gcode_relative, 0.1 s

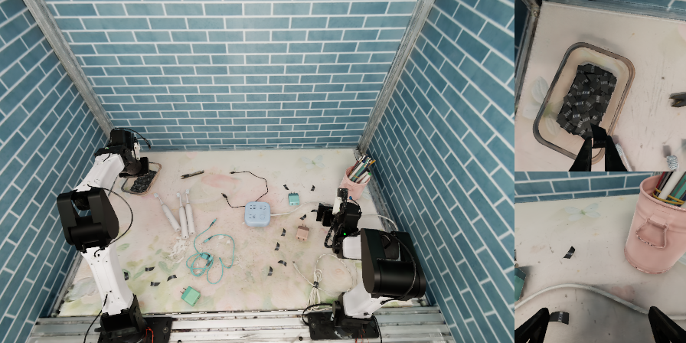R 377 -348 62, 88 -10 -47, -12 -99 -1, 92. L 527 391 115, 48 10 -87, 16 -99 -2, 13. Camera -133 -47 881, 65 -2 -76, -3 -100 0

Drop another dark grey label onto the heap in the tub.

T2 G91 G1 X6.3 Y3.5 Z-12.5 A-0.1 B0.2 C0.0 S0.0
